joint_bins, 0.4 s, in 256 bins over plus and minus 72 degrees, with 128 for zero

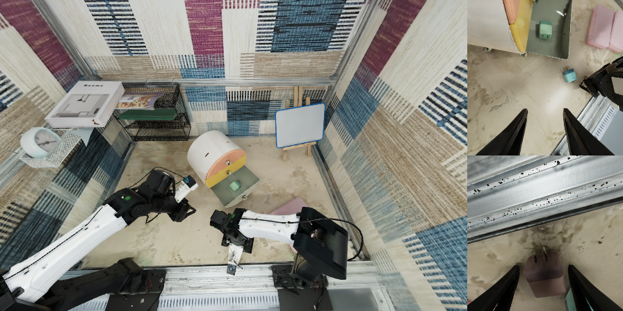R joints 62 94 51 -49 -4 -102, 109 -75 16, -9 1 -100, 27 96 -1, 73. L joints -34 67 57 -49 14 7, 221 110 168, 26 -48 -84, -72 -67 16, 51. Camera -42 -62 800, 63 -1 -78, -3 -100 -1

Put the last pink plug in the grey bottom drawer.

128 128 129 126 128 127 96 128 128 128 128 128 128 143
